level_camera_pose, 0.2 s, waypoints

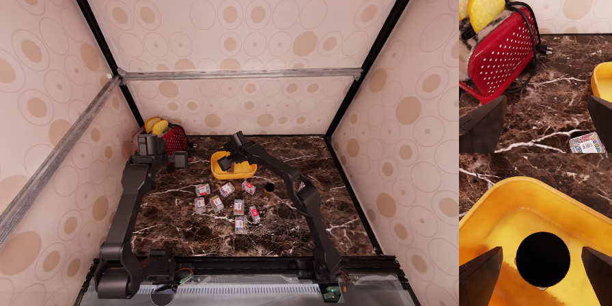R 1 765 606, -38 77 50, 80 1 60, 63. L -250 586 477, -1 62 78, 100 2 0, 63. Camera 876, 0 77 64, 100 1 0
R500691402462577550580501560063 L437646369499562578600502500063

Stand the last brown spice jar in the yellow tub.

R501689401462578550580501560063
